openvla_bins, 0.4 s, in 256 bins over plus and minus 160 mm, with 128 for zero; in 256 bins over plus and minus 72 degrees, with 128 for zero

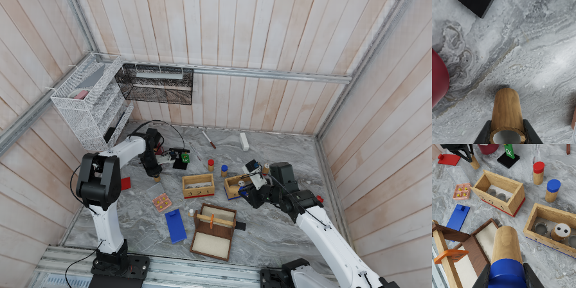R 101 170 742, -63 9 77, 72 -30 62, 30. L -283 138 950, -2 63 78, 52 67 -53, 29. Camera 880, 2 -64 -77

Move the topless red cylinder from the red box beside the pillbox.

128 128 128 128 128 128 51 128 128 128 128 128 128 50
